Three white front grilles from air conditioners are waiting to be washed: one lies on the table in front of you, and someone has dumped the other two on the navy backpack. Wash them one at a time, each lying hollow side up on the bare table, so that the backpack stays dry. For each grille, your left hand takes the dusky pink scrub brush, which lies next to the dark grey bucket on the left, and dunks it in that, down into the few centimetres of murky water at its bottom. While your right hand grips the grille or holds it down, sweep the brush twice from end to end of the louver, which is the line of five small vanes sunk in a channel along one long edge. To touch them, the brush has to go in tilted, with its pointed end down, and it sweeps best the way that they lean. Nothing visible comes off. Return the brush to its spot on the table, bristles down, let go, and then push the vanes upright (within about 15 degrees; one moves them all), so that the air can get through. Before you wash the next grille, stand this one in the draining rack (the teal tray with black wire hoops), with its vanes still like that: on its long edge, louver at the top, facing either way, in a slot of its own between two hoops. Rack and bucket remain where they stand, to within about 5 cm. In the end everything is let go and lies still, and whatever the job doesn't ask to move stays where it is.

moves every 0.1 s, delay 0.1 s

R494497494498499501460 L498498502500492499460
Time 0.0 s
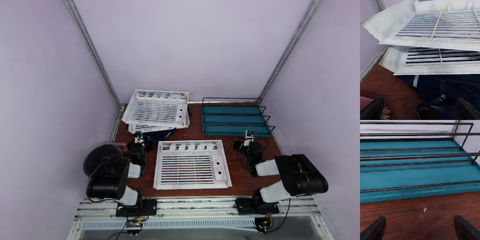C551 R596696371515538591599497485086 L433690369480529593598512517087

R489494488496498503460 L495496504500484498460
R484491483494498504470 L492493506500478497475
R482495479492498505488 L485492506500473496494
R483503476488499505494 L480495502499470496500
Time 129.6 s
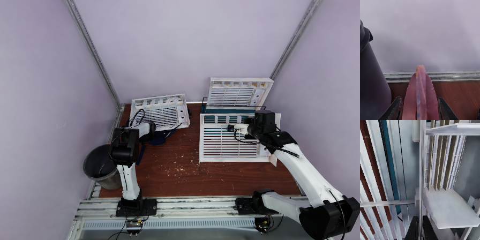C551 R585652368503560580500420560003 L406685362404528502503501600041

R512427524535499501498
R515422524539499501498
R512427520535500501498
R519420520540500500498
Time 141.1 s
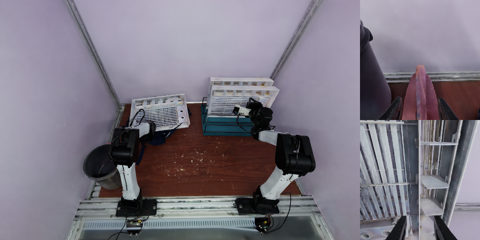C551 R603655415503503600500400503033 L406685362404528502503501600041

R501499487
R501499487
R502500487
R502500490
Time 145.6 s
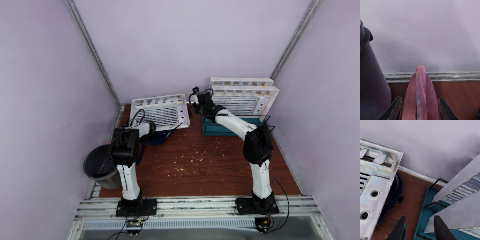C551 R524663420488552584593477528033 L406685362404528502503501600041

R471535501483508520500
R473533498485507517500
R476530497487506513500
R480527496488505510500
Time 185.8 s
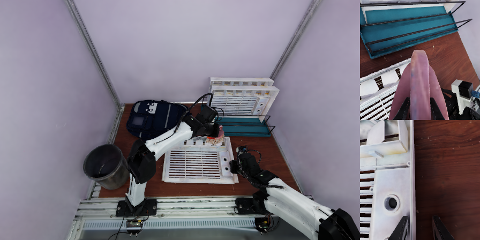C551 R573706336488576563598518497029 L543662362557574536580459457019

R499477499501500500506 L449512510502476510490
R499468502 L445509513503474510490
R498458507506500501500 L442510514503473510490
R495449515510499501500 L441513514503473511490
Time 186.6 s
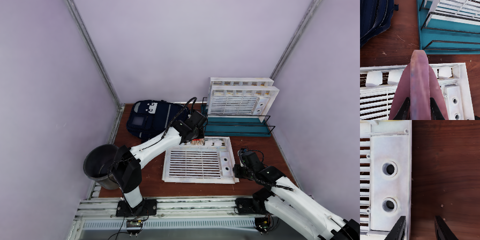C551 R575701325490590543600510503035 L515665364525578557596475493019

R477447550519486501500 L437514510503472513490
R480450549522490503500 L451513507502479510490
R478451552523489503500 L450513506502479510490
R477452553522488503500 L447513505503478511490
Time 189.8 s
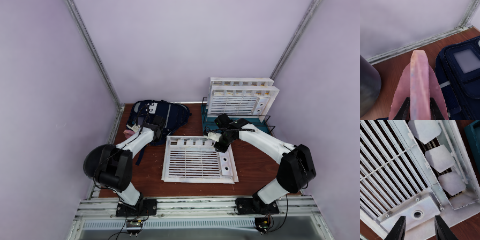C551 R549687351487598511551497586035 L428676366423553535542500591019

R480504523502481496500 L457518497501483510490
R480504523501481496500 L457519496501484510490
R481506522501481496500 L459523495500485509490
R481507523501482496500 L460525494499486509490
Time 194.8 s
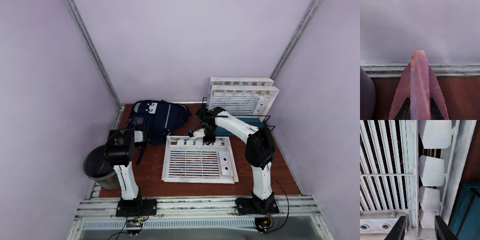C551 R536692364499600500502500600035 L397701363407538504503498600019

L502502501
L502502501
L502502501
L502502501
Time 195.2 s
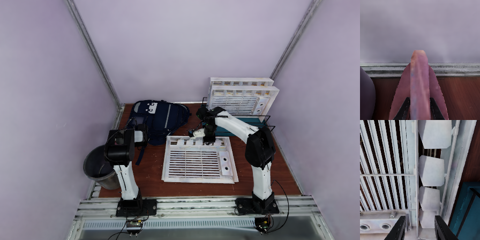C551 R536692364499600500502500600035 L397701363408538503503498600019

L502502501
L501502501
L501502501
hold
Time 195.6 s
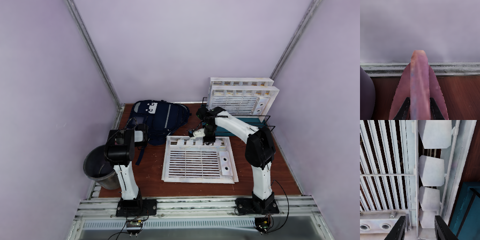C551 R536692364499600500502500600035 L397701363408538504503499600019

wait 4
L501501500500501499524
L501501500500501499524
L500501500500501499520
L497497498
L496496497
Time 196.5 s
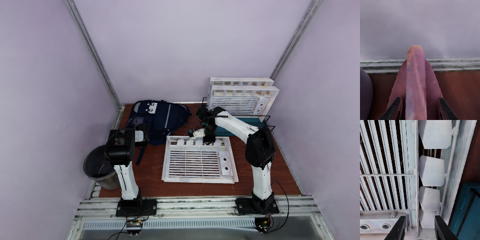C551 R536692364499600500502500600035 L399702364409541505505499600041

L496496497
R498515499 L502486496500498503500
R496529498499501500500 L507477496500499503500
R497537497 L512466496500498506500
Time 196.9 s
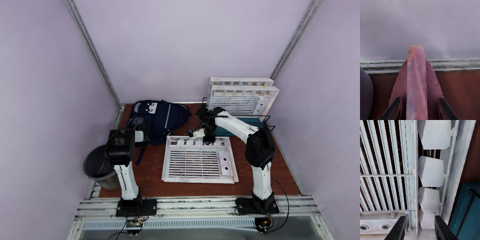C551 R535694364499600500502500600035 L399702362409541504505501600041

R497537498 L514459499501499508500
R497527501 L512457500502498509500
R497517503 L508459497502498509500
R498513502 L505463495501498509500
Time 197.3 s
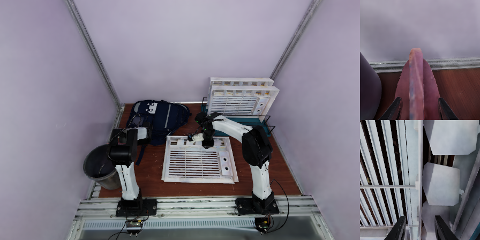C551 R535702363500600498502502600035 L404696364408538504505502600041

R499512500 L504466495501498509500
R500512498 L504469496501499508500
R500511498 L503472498501499508500
R501510497 L503475498501499507500
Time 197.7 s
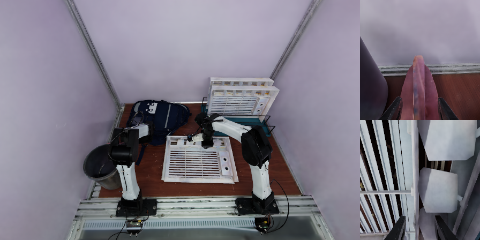C551 R534704364499600500502500600035 L406690363406534502503502600041

R501509497 L502478499501500507500
R502511496 L501483499500500506500
R503513496 L500487499499500505500
R504513496 L499488500499500504500
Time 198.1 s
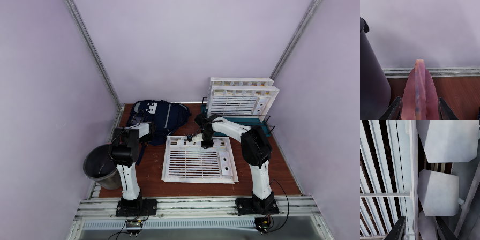C551 R534706364498600500502500600035 L406687362405532501502501600041

R503510497 L499489501500501504500
R503508498 L499490502500501504500
R503507498 L499492502500501504500
R503506497 L500493501
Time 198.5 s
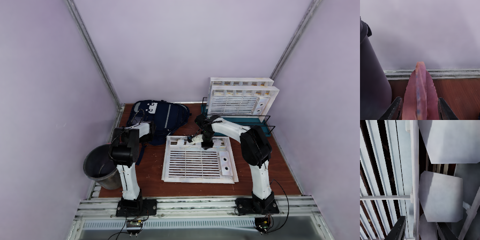C551 R534707364498600500502500600035 L406686362405530502502501600041

R503506497 L500496501
R503506497
R503505497
R503504497
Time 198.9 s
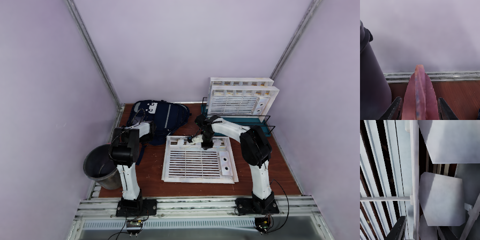C551 R534708364498600500502500600035 L406684362404528502503502600041

R502502498
R502501499
hold
hold
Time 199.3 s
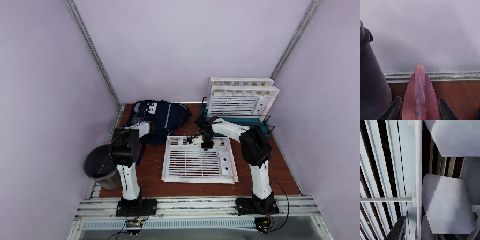C551 R535708363499600499503501600035 L406684362404528502503502600041

R497499500
R493497500
R491493501
R488488501
R485483502
R485480502
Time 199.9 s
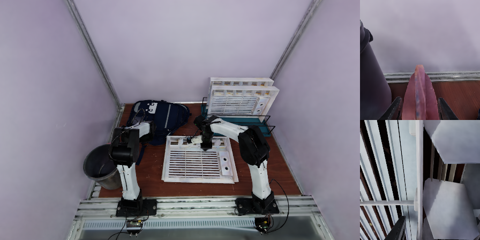C551 R533708363500600498504502600035 L406684362404528502503502600041

R484482503
R485484502
R488487502
R490489501
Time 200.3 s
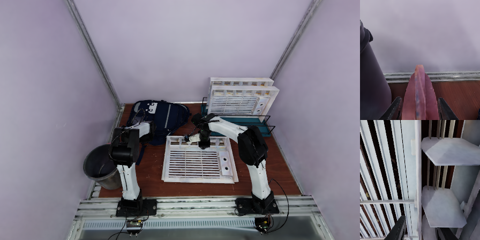C551 R530704363500600498504502600035 L406684362404528502503502600041

R492491502
R493492502
R494493502
R494493502
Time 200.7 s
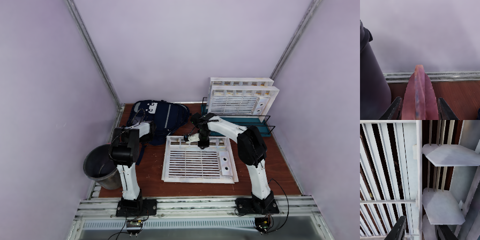C551 R529703363500600498504502600035 L406684362404528502503501600041

R494493503
R494494503
R496496503
R498499501
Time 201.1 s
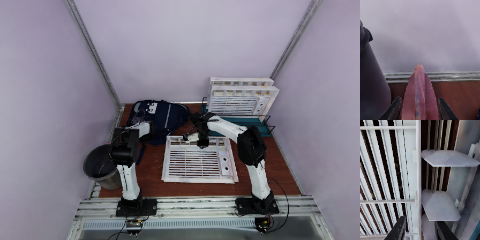C551 R528702363499600499503501600035 L406684362404528502503501600041

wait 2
R508500500
R515499500
R515499500
R516500500
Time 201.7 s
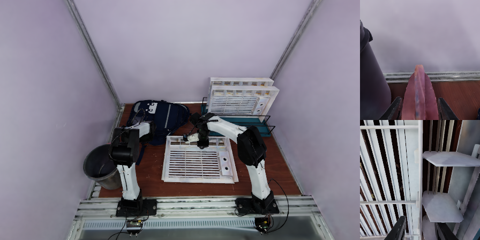C551 R529703362500600498503502600035 L406684362404528502503501600041

R514499503
R512498503502499502500
R507498503504499502494
R503497503506499502494
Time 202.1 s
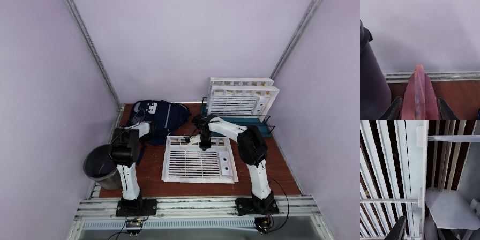C551 R532706362501600496503504600034 L406684362404528502503501600041

R502499501506499502500
R501498503507500502500
R500497504508500501500
R500496504508500501500
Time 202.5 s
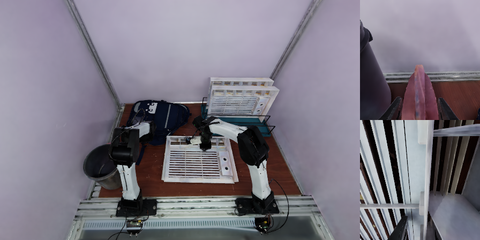C551 R533709362500600498503502600030 L406684362404528502503501600041

R500494504507500501500
R501492504506500501500
R502492503505501501500
R502492503504501500500
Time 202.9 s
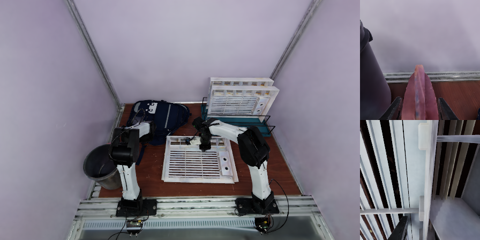C551 R532710362500600501502499600030 L406684362404528502503501600041

R503492502504501500500
R503492502504500500500
R503492501503500500500
R501493501
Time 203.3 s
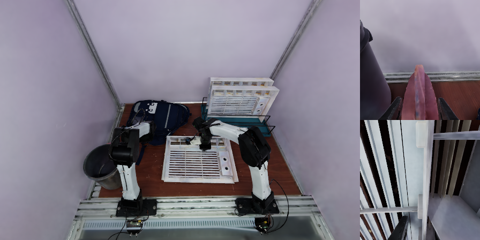C551 R532709362499600504502496600030 L406684362404528502503501600041

R500497501
hold
hold
hold
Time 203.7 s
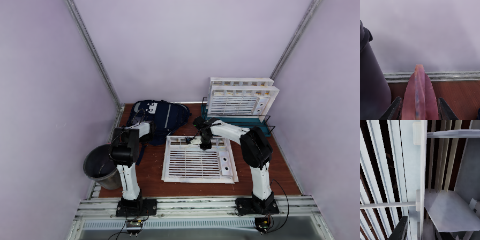C551 R532708363499600505503495600030 L406685362404528502503501600041

R500501500500500500470
R500501500500500500470
R500501500500500500489
hold
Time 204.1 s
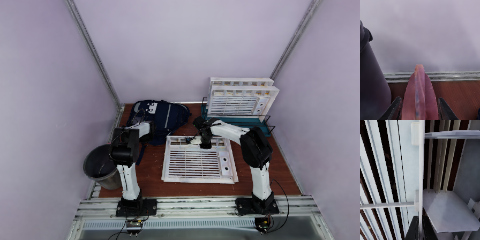C551 R532708363500600506502494600003 L406685362404528502503501600041

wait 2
R500486499498500500498
R500472499497500500498
R507455498500500500498
R512442498504501501498
R525433497513501502498
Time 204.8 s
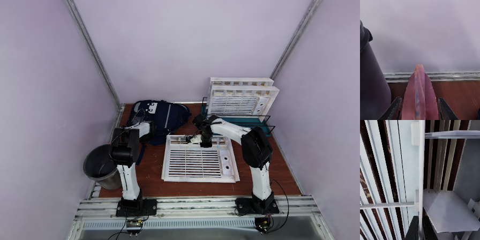C551 R533702363502600505502495600003 L406685362404528502503501600041

R535422498519501502498
R543421502525501502498
R547427509527500501498
R546437514528500500498
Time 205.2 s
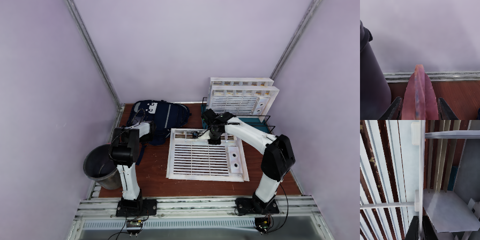C551 R543682361500597522504478597003 L406685362404528502503501600041

R544443519529499499498
R540444524531499499498
R538442527533499500498
R536439529535499500498
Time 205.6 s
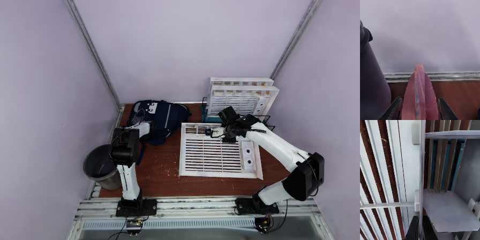C551 R560668361502589545503455589003 L406685362404528502503501600041

R535437531537499500498
R534436532538499500498
R533433533540499500498
R533430534541499500498
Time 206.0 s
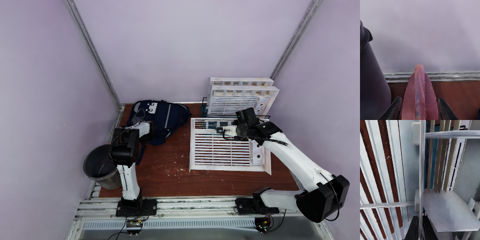C551 R571659364503578563502437578003 L406685362404528502503501600041

R532426534543499500498
R519433531536498501498
R517429530538498501498
R520424530540497501498
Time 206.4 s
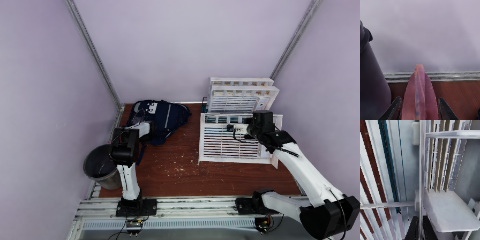C551 R583652368506563578501422563003 L406685362404528502503501600041

R514430525536497502498
R521422525540499501498
R511426522536498500498
R515420522540497500498
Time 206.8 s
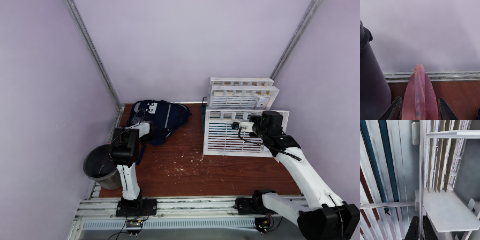C551 R589648372505549587500413549003 L406685362404528502503501600041

R511424518536498500498
R508427516533499500498
R512420516537498499498
R509424514535498500498
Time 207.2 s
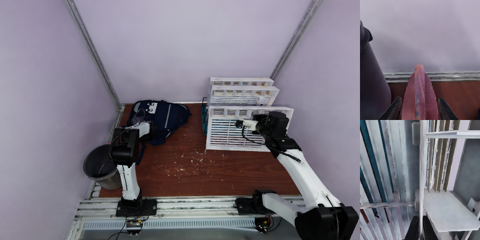C551 R593645374505541591500409542003 L406685362404528502503501600041

R508427511532499500498
R514419512537499498498
R511421511536499498498
R509424509534499498498
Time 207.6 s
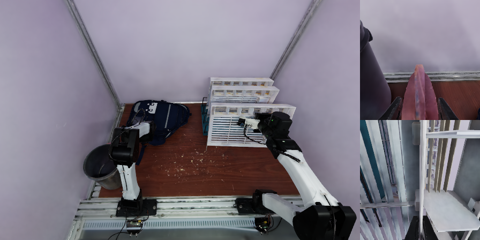C551 R597642377504532595501405532003 L406685362404528502503501600041

R514420511538499497498
R511423510536499498498
R509427508533499498498
R514421509537500497498
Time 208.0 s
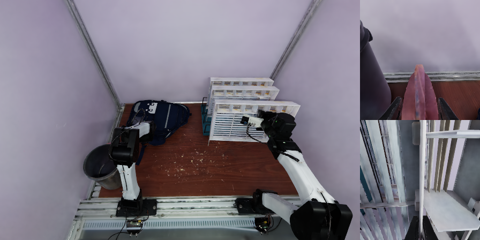C551 R600639379505523597501403523003 L406685362404528502503501600041

R510422507535499497498
R509426505533499497498
R504428500530499497498
R500430498528498497498
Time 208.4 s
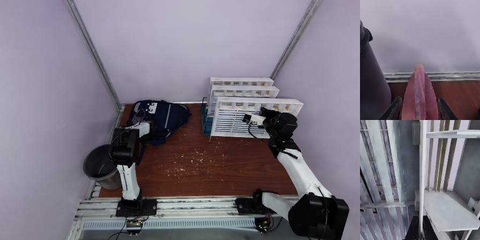C551 R602637381505515599501401515003 L406685362404528502503501600041

R500433498527499497498
R502435498526500497498
R502437498525500497498
R502441497523501497498
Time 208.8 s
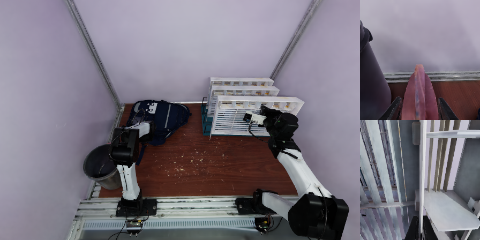C551 R602634382503511599501401511003 L406685362404528502503501600041

R501447497520500498498
R500452497518500498498
R500457497516500498498
R500464497514501497498
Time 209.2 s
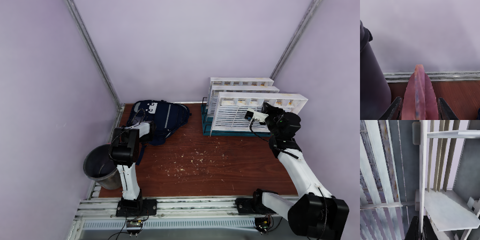C551 R603627382503502600501400502003 L406685362404528502503501600041

R500473497511501498498
R500483498507501498498
R500491499504500499498
R500496500
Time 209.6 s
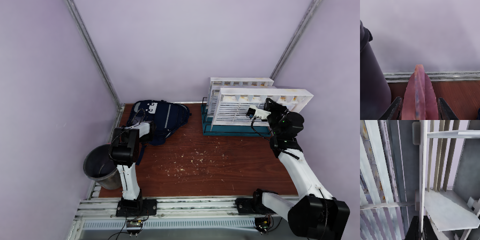C551 R602621381503493600499400493003 L406685362404528502503501600041

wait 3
R500502500
R500502500
R500502500
R500502500
R500502500
R500502500
R500502500
R501503514
R501503528
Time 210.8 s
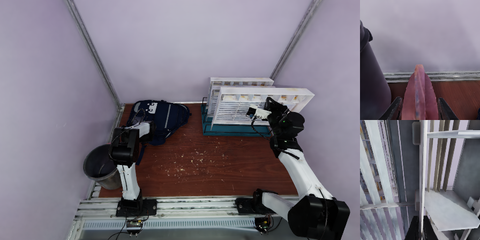C551 R602619381503492600499400492003 L406685362404528502503501600041

R502504540
R503505545
R501505543501500499498
R501502542
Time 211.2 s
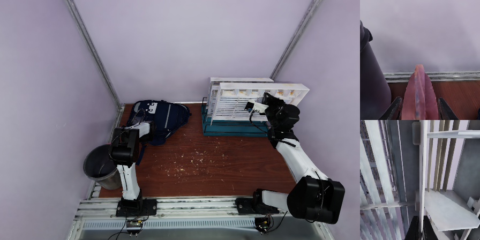C551 R604621393503494600499400494003 L406685362404528502503501600041

R500509533504500499498
R500517526504501499498
R500527515
R499536509
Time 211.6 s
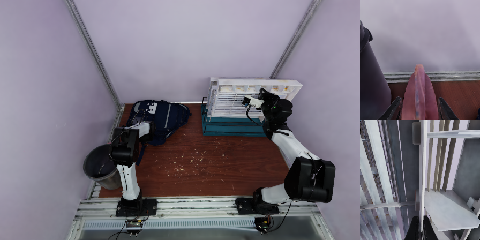C551 R604624404502492600499400492003 L406685362404528502503501600041

R499545505499501500498
R499553505496501500498
R499556508494501500498
R499554508494501500498
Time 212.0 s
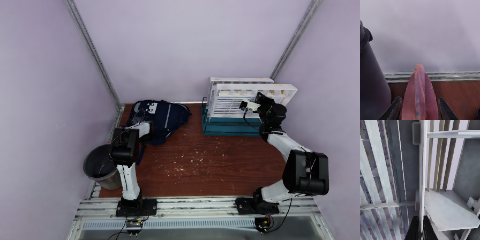C551 R604635406502493600499400493003 L406685362404528502503501600041

R499542505495501500498
R499537503496501500498
R499533502497501500498
R499533503497501499498
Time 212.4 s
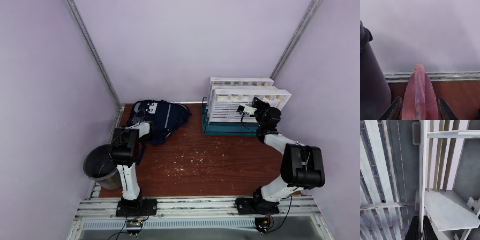C551 R604643408502496600499400496003 L406685362404528502503501600041

R498533502495501500498
R498534501494501500498
R498532501495500500498
R498531500495500500498
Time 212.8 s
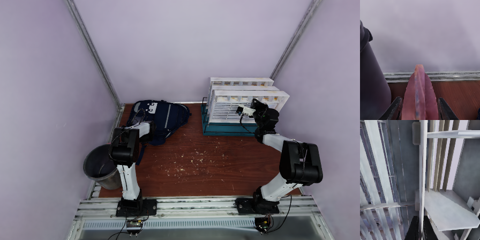C551 R604647409502497600499400497003 L406685362404528502503501600041

R498532501495500500498
R498534502494500500498
R498537502493500500498
R498537502493500500498
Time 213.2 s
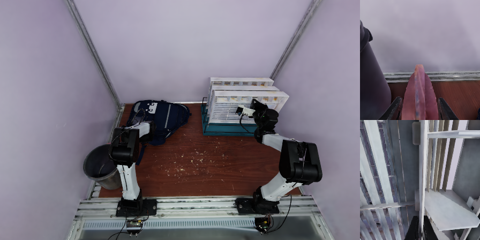C551 R604649409502497600499400497003 L406685362404528502503501600041

R498533501494500500498
R498530500494500500498
R497528499495500500498
R498528499495500500498
